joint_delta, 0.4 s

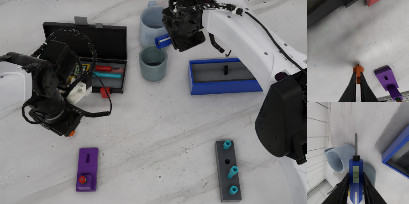R joints 27 138 133 -58 5 90, 518 -55 111, 43 12 -89, -80 -41 -44, 28. L joints -18 102 66 -52 -1 11, 300 210 38, 2 0 -100, -49 -87 -1, 8. Camera 10 -4 703, 47 1 -88, 0 -100 -1

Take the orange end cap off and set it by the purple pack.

R500500505503503500495 L500504498500505499494
